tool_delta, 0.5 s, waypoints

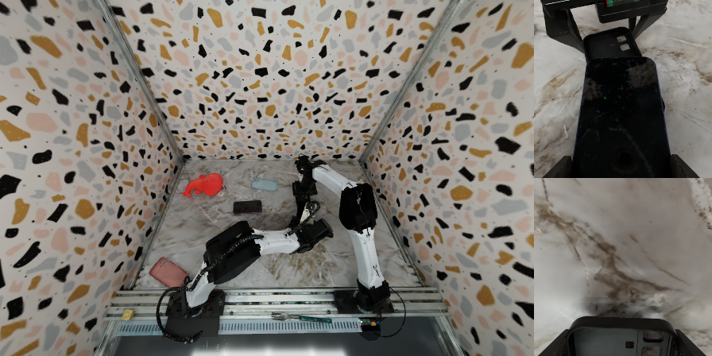R 198 763 524, -1 99 14, 100 0 3, 74. L 177 722 355, 19 61 77, 97 2 -25, 71. Camera 794, 1 77 64, 100 -1 0

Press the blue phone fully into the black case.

R503506514499502502482 L496499526520504485485
